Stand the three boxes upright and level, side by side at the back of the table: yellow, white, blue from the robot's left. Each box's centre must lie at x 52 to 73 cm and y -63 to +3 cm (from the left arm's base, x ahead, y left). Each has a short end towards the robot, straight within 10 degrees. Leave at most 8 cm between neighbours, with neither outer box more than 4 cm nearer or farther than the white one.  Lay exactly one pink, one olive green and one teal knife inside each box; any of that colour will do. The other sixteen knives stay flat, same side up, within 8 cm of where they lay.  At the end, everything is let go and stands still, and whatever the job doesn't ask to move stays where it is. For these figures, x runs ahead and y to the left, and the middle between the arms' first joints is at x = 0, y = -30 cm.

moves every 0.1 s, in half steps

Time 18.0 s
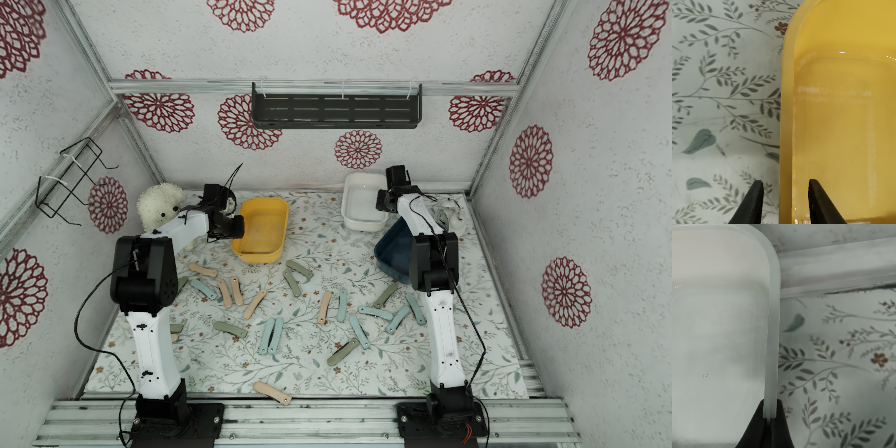C551 R546710444500578563599510488005 L421710414507587549600491500031

R502496498
R502496496
R495478490 L499468490
R487462485 L500438480
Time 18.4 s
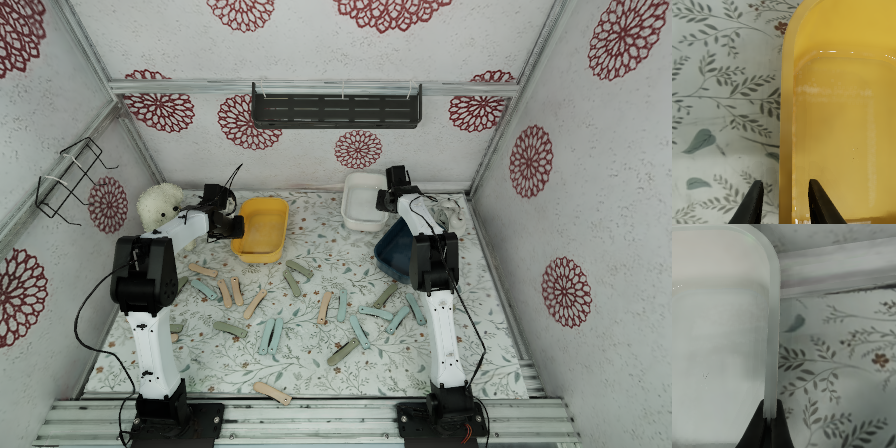C551 R546710444500578563599510488005 L421710413507587548600492500031

R480446476498498498496 L500416470500502502519
R472432470498496498496 L501392466502502502519
R455428462500494500496 L510400455502508502510
R441426459504492502496 L519420441500514504500
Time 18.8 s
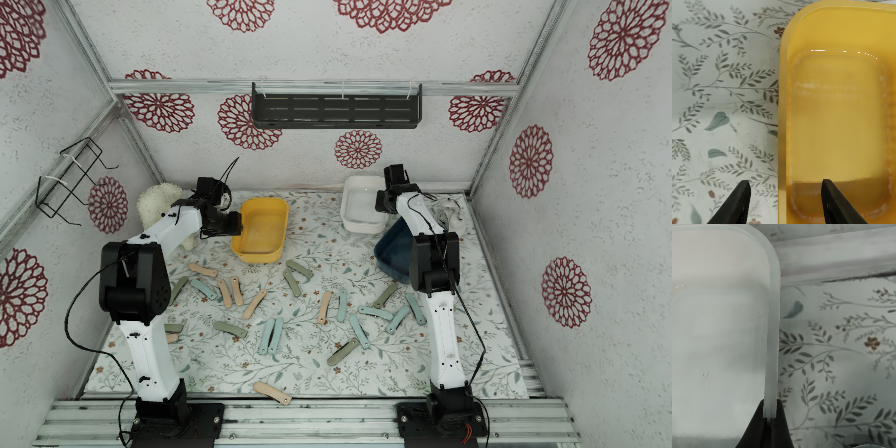C551 R544708439502581559599506488005 L421698408507587548600492499049

R433432460508490503496 L530450428496518506500
R431434464510490505496 L539478415492520505500
R432438470514492505496 L541492411490522505500
R434442477515494507496 L539492413492522505500
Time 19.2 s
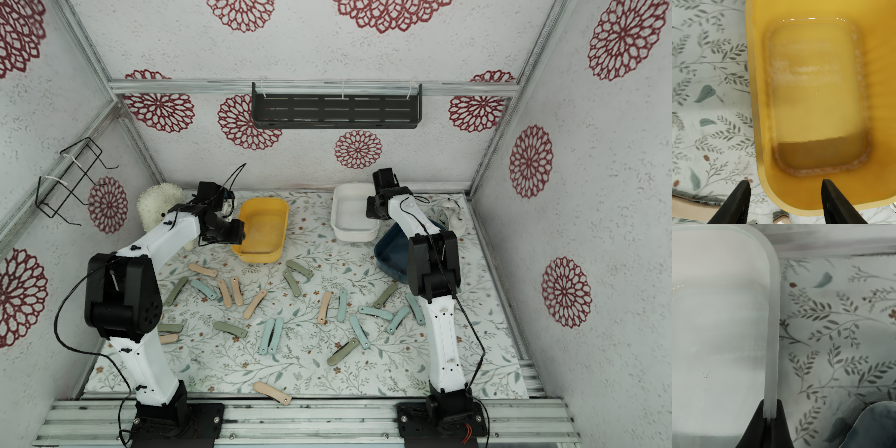C551 R536706430500583556600504493005 L426696396509589544599495489049

R436442477515496507496 L537488417494520505500
R434444477515496509496 L536486421496520506500
R434444477515496509496 L536492421496520506500
R432444476515496509496 L534498421496520506500
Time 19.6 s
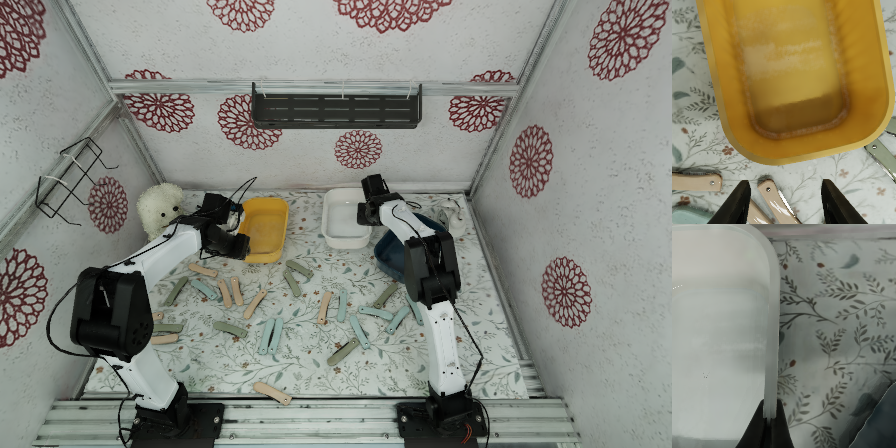C551 R528706424499583556600504497005 L432696384511591540598497479049

R432444476515496509496 L534508421494520505500
R432444474515498509496 L534512424496520504500
R434444475515498509496 L532518428496520504500
R436444475515498511496 L530520432498520504500
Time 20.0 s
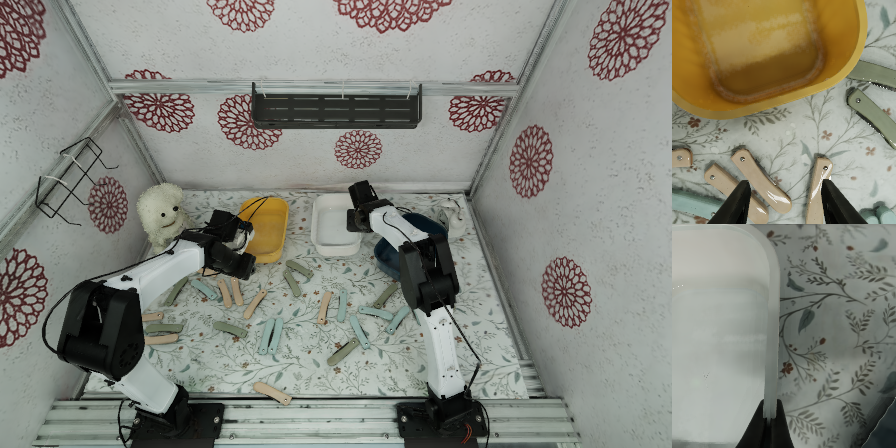C551 R520706417497583556600504500005 L437701370513593534595498468049

R451444488515498511496 L521508460500514502500
R456444492515500511496 L521504466502512502500
R460444497515500511496 L520504472504510502500
R462446495515500509496 L521508464502510502500
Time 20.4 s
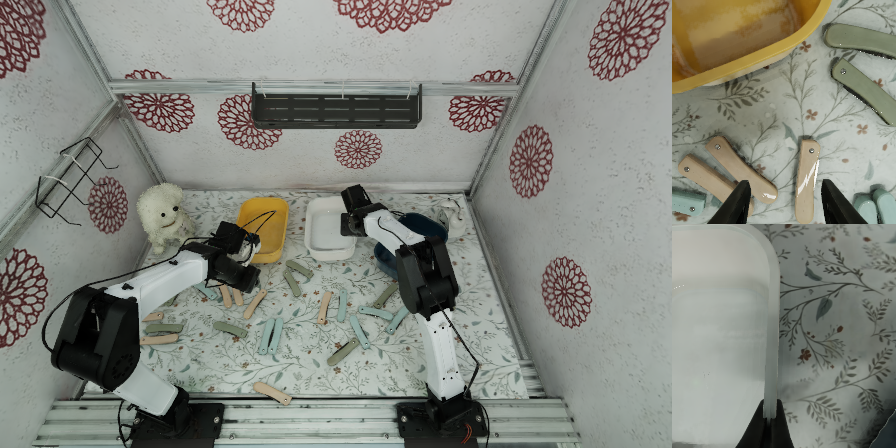C551 R515706414496583556600504501005 L441705363514594531592499462049

R462446497515500511496 L516502473502508502500
R468446503515500511496 L512498481504506500500
R473444508515502511496 L509496485504506500500
R479446510513502511496 L509498483502506500500
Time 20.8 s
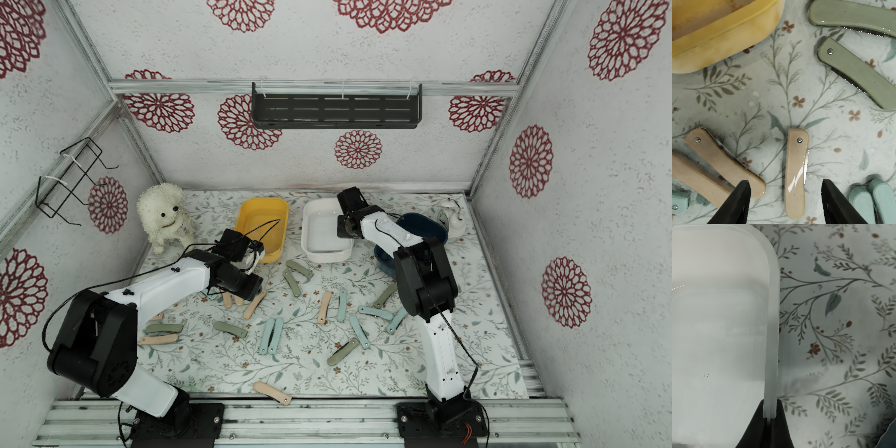C551 R513706412496582557600504501005 L442707360514594530591500458049

R479446508513502511496 L509496485
R477446508513500511496 L509496485502504500500
R477446508513500509496 L509496485502504500500
R475446506513500509496 L509496485502504500500
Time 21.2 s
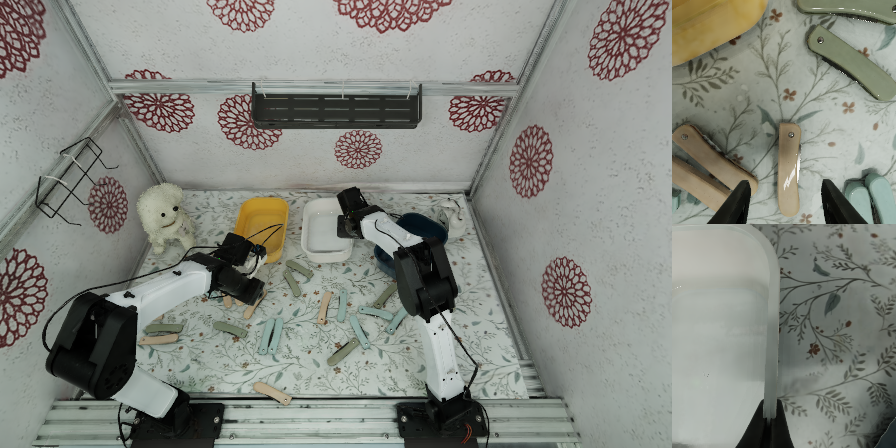C551 R513705412496582557600504501005 L444708357514595529590500456049

R477446508513500509496 L507494491
R479452508511500509496 L504492494
R485460509511500509496 L502490498
R487466509509500509496 L502490498
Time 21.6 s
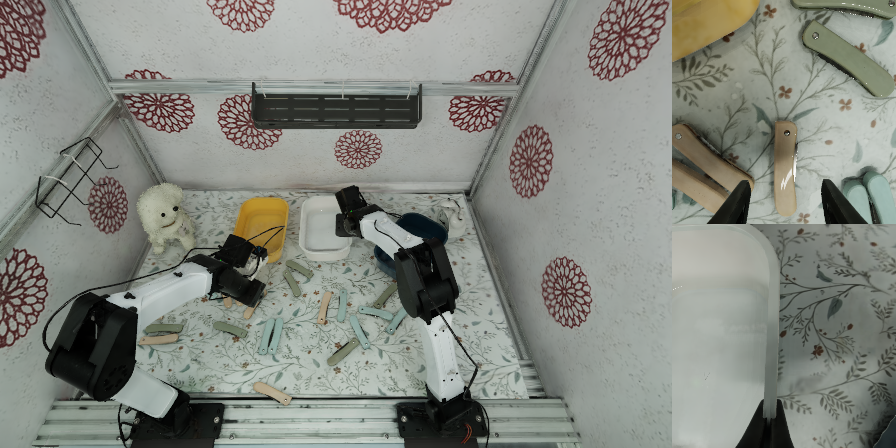C551 R512703412495581559600505501005 L444708357514595528589500455049

R487468509509500507496 L502490498
R490476505506500504496 L500492498
R492488503 L500496498
R496496502
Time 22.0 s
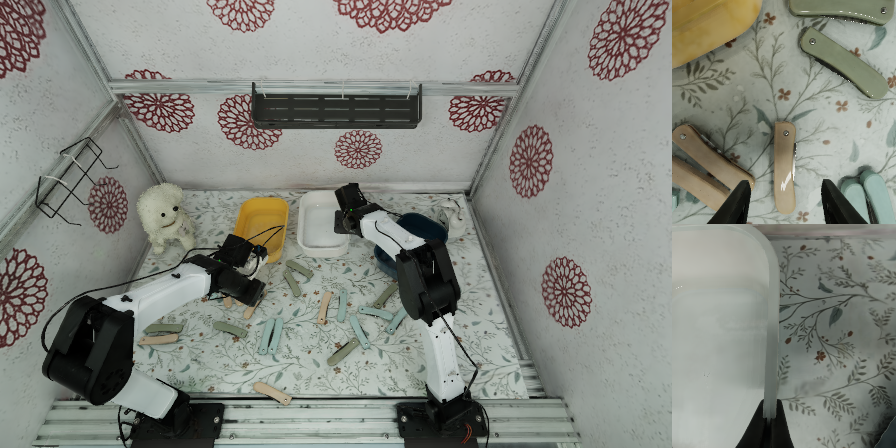C551 R510699413493579561600507501005 L444707357515594530589500455049

R498496504 L498502496
R498498504
hold
R500504498
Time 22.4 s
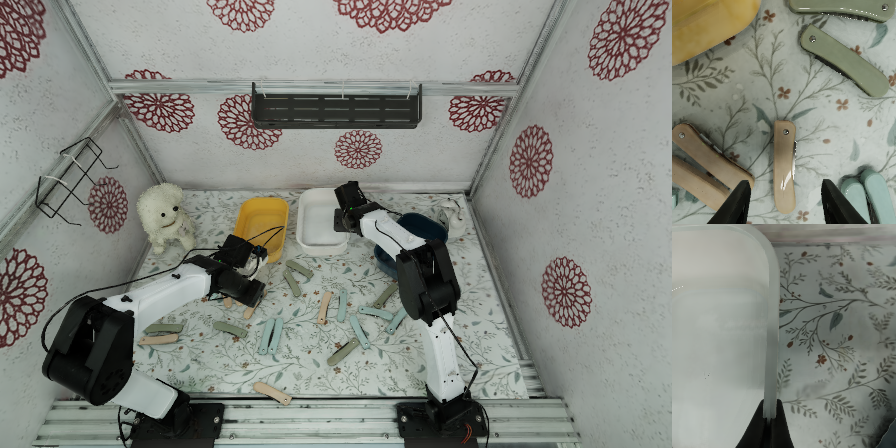C551 R510698414493578562600508501005 L444707356515594530589500455049

R500508496
R500508496
R500508496
R500508496
R500508498
R500518498 L505524510
R500530500 L510548521
R500540500 L512564525
R500550500 L512572525
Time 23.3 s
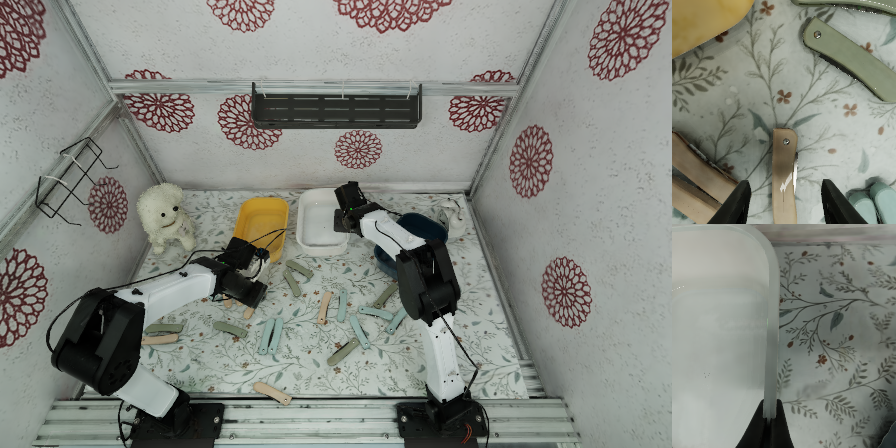C551 R510699414493578562600508501005 L445713357514595528589500455049

R500560500 L510556523
R498564500 L510542523
R498568502 L509534519506502498500
R498570500 L505536514
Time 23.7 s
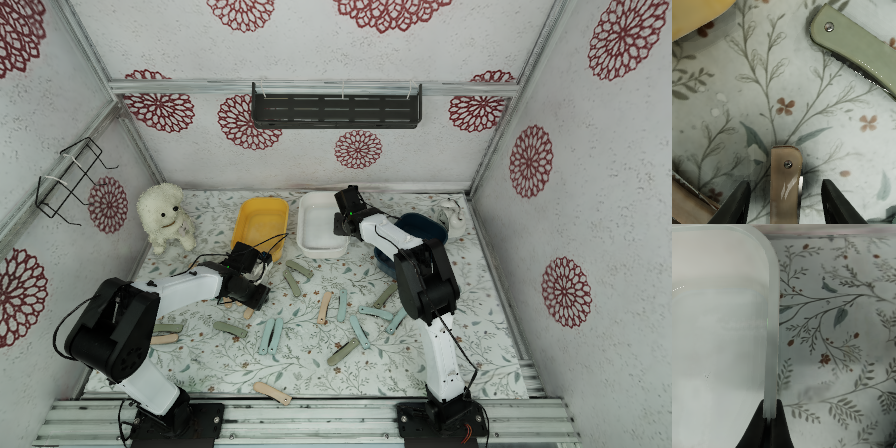C551 R510703414492577563600509501005 L445719359514595529589500455049

R500562500 L503530510
R500550500 L503522508
R500540500 L503516508
R500536500 L502516504
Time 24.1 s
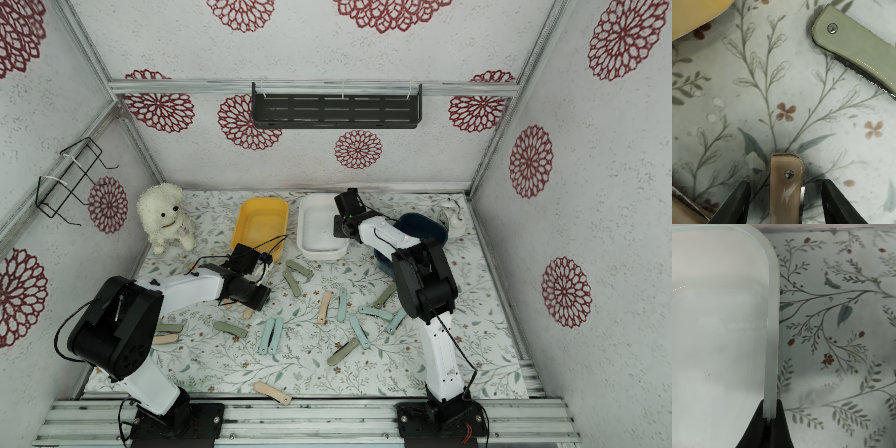C551 R510705414492577563600509501005 L446720360515594531589500455049

R502538498 L502516504
R502540496 L502518502
R502536496496500500528 L500516502498500502460
R502526496496500500528 L500516498496500502460
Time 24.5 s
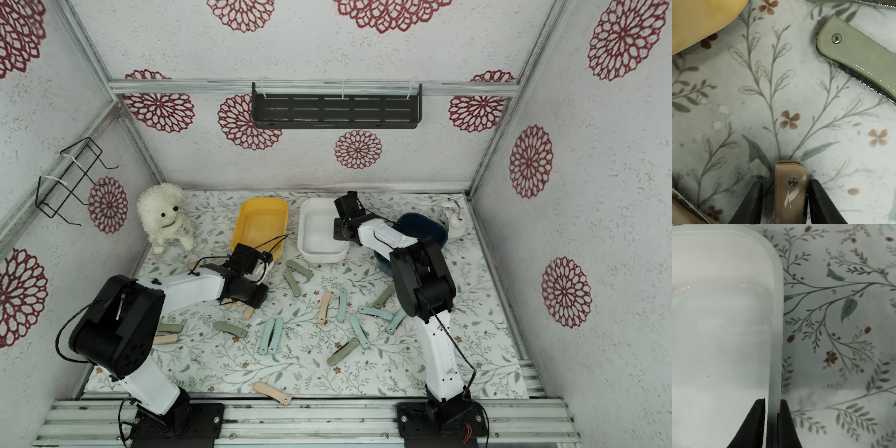C551 R510709414492578562600509501021 L446720361514593533590502456027

R500510498498500500520 L500516494494502500469
R502506498 L499514492494502502478
R504508496 L499514492494502502478
R504508496 L499514492494500502478
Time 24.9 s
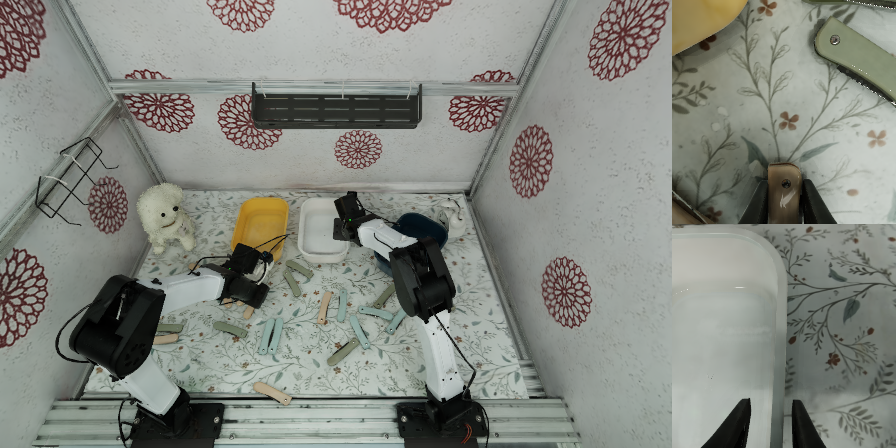C551 R509709414492578563600509501031 L446720361515593533589502455022

R505476484 L512486503
R504444472 L523458514
R507418462498502498500 L536438525496498498490
R508390456500506500500 L543420536503496492490
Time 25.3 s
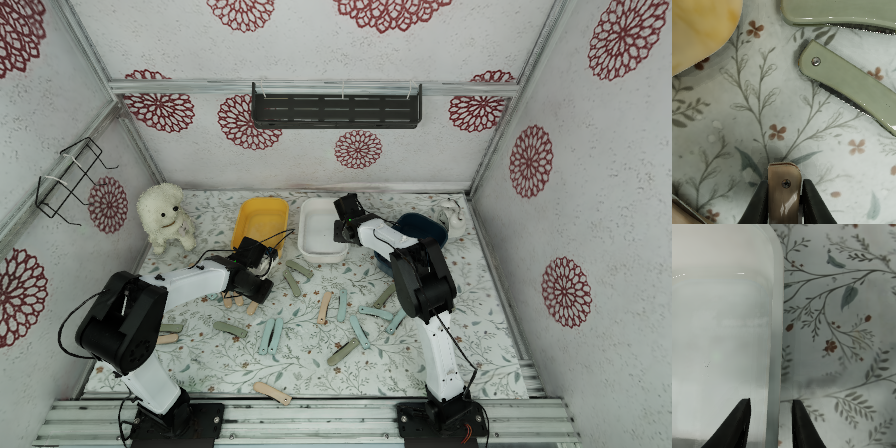C551 R510708411493580559600508501031 L450716364515594531589501454022

R526382456504514502500 L543416538503492490490
R546392454504520502500 L543418534501492490490
R572424456500526500500 L545420534501492488490
R590456453496528500500 L546420532501492488490
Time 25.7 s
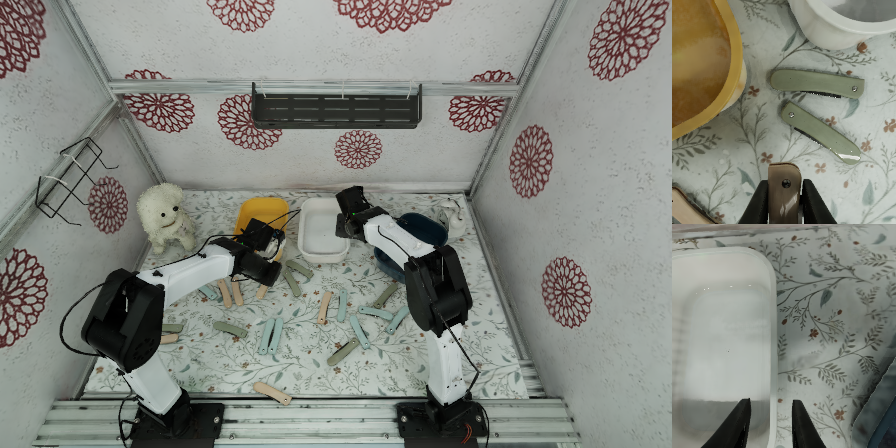C551 R513695404495580560599510495031 L457704371518592534590498456022

R600476456494530498500 L546420532501492488490
R610480459496532498500 L548420532501492488490
R607472462500530500500 L551426536501492488490
R601466464502528500500 L555432539501492488490
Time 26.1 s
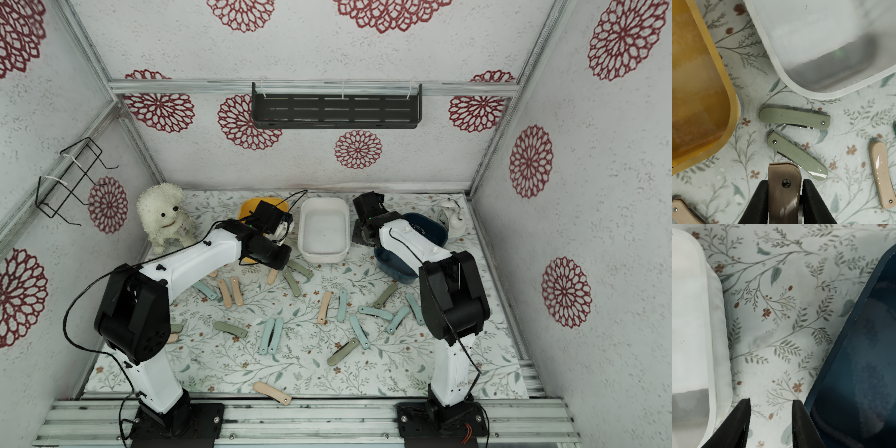C551 R527697398503583556598509481031 L465694377521591536591495458022

R599464464502528500500 L559446543501492488490
R599466466502528500500 L563454545501492488490
R599470462500528498500 L566464549501492486490
R600472460498528498500 L568470552503490486490
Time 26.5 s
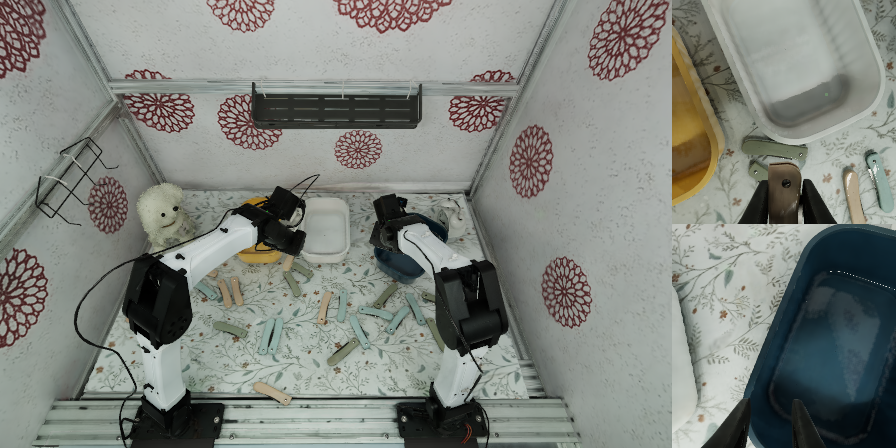C551 R541695393509584554594510468031 L475690386524590537592491461022

R598474458498528498500 L568474554505490486490
R598476456498528498500 L568474554505492486490
R598476454498528498500 L570472558505492486490
R594476455498528498500 L566470557505490486490
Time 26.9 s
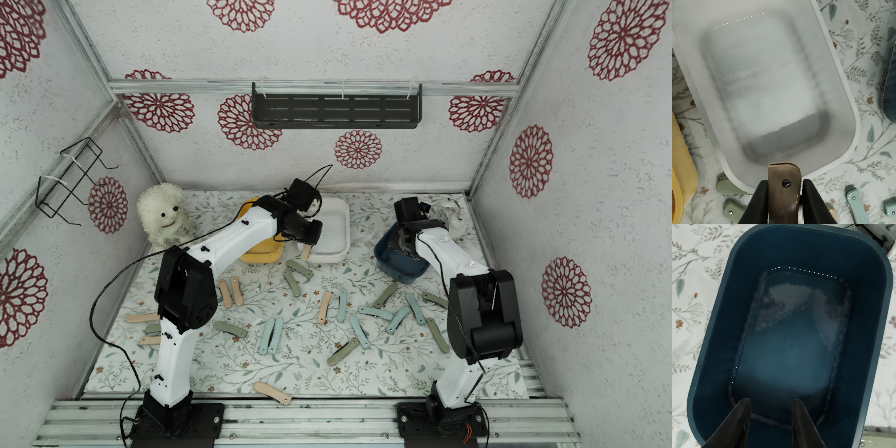C551 R554695388516585550589510456031 L487690395528588539592487463022

R569476465500520498500 L545472538505492488490
R561482469500518498500 L538478529503492490490
R555488468500516498500 L534480527503494492490
R557490468498516498500 L539476535505494490490
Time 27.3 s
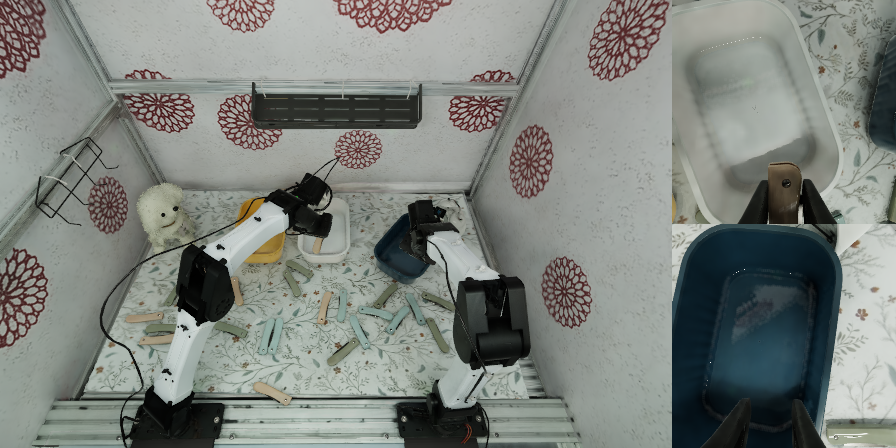C551 R562696385519586547585509448031 L494690401530586541592484465022

R550484474500514498500 L530480524505496492490
R538488481502512498500 L521488514502496494490
R526494482502510498500 L515490511502496494490
R521496484502510498500 L515488513505496492490
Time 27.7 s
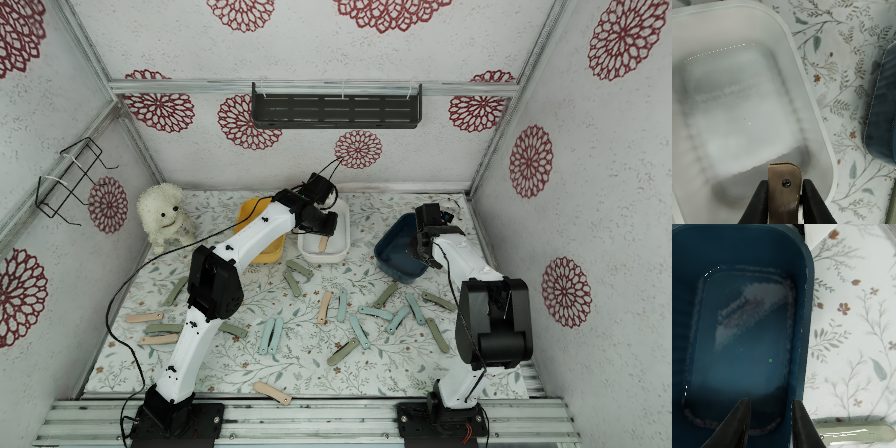C551 R566698383521587544583508444031 L497693403531586540592483466022

R523494490504510496500 L515488515505496492490
R525492492504510496500 L517486517507496493490
R525494492504512496500 L518486520509496491490
R527496492504512496500 L520484520509498491490
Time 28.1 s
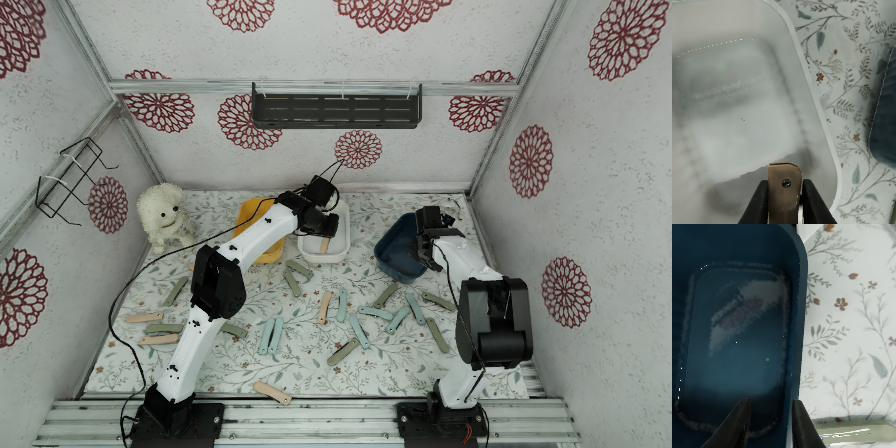C551 R567700382522587544581509442031 L498695403531586540593482467022

R525494494504510496500 L519478518509498491490
R523492494504508496500 L515478515507498493490
R520488496504506496500 L513474515509498493490
R518488495502506494500 L511468513509498493490
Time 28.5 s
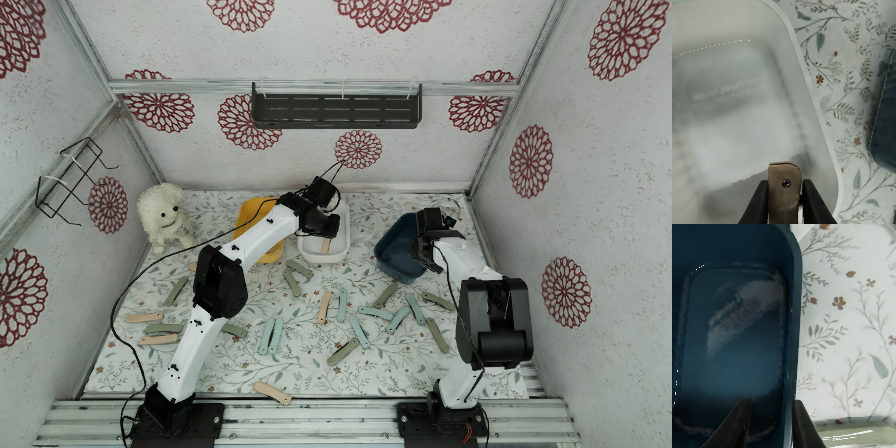C551 R568701382522587544580509441031 L498697404531586540593482467022

R518486495502506494500 L511466511509498493490
R518486495502506496500 L511468511509498493490
R516486495502504496500 L509468511509498493490
R510488497 L507472509506498495490
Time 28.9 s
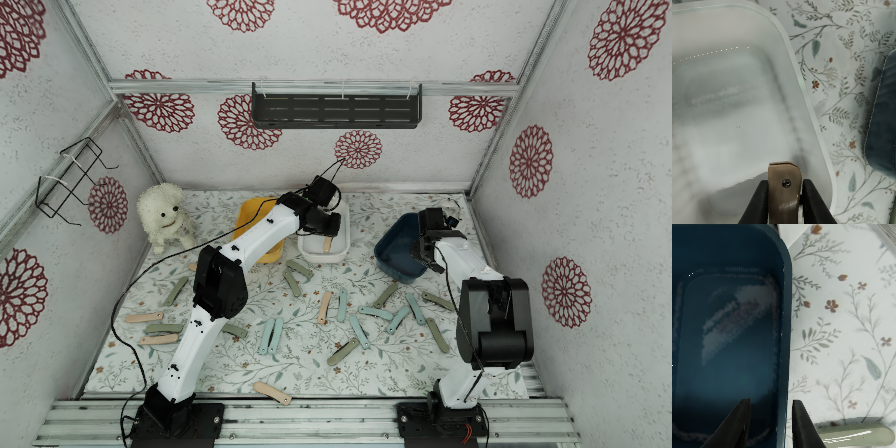C551 R570700382524587544579508439031 L499695405532585542593481467022

R504488496 L504478506504500496490
R500492496 L500482504
R498496496 L498494500
R498502496 L496500498
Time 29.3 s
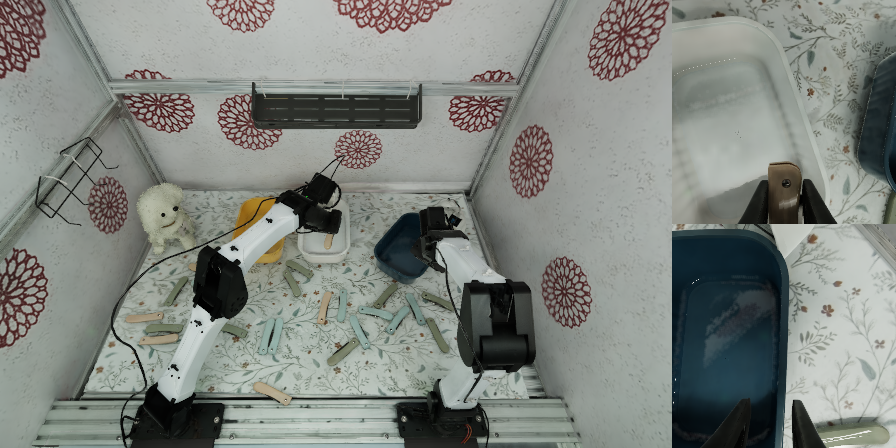C551 R570698382525586545579509439031 L500693406533584543592480467022

R498504496 L496500498
R498504498 L496500498
L496500498
L496500498
L496500498
L496500498
L496500498
L496500498
hold
R507516509 L502520504
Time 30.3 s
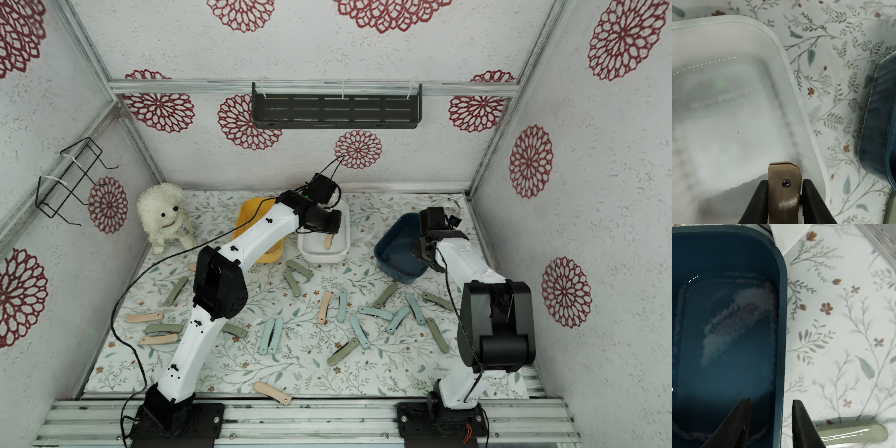C551 R570699381525586544579508439031 L500693406533584543592480467022

R515530517 L505540512
R518546524 L508560521
R518560526 L512574529
R510558521 L515594533
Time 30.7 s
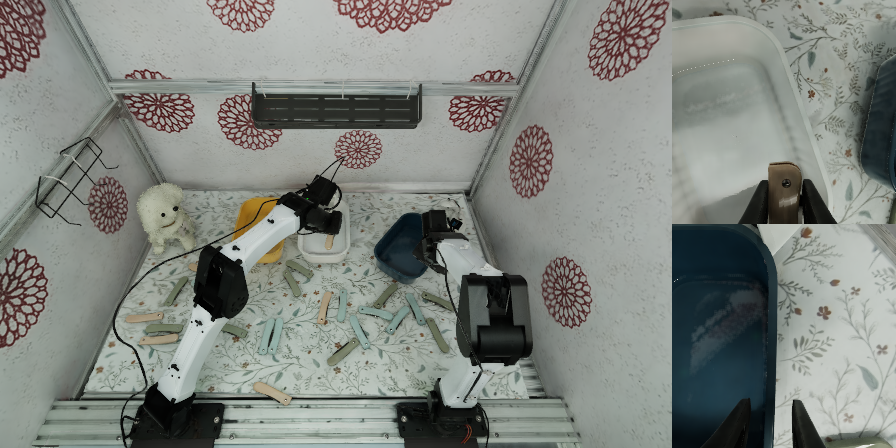C551 R573704383526586543578507438031 L501696407534583544592480467022

R502548520 L513610533
R499528518 L508606529
R499518516 L506584525
R497512514 L504560522
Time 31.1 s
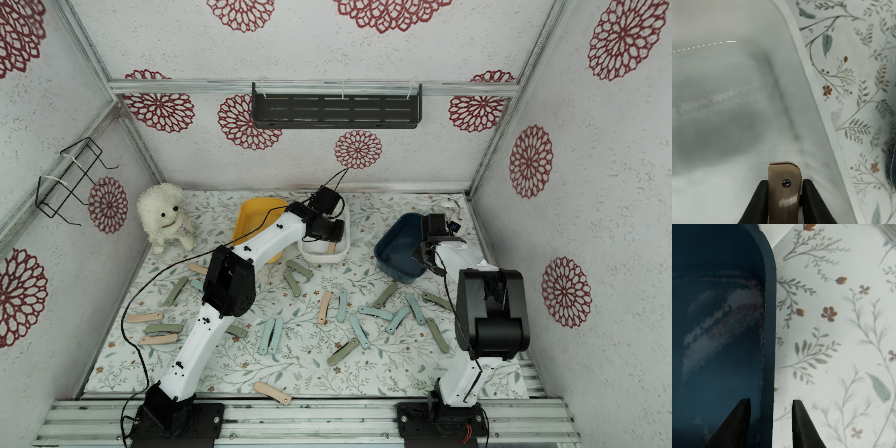C551 R574708384526586544578508438031 L503707409533584543592481467022

R497512510 L502552520
R497514508 L499550516
R498514506 L497550512
R498512506 L495550510
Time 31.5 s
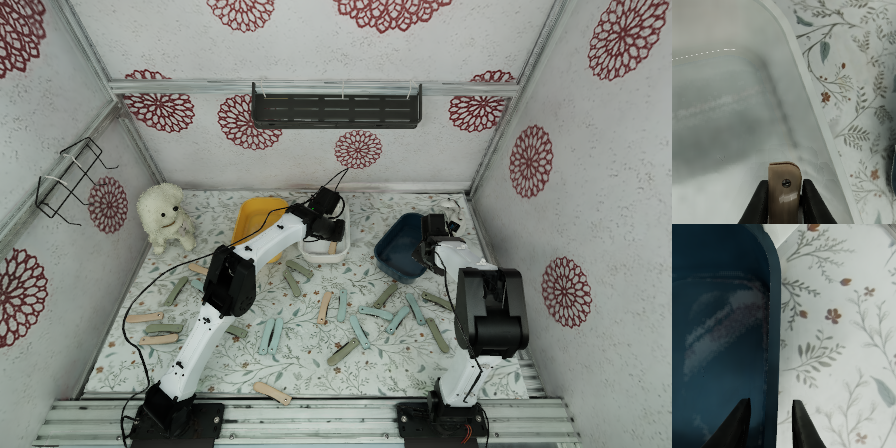C551 R573708385526586544579508439031 L503708410534583544592480467022

R500508502 L495548508
R500504502500498500469 L493548507496500502514
R500502500500500500469 L493548507496500502507
R500500500500500500487 L494544505496500502506
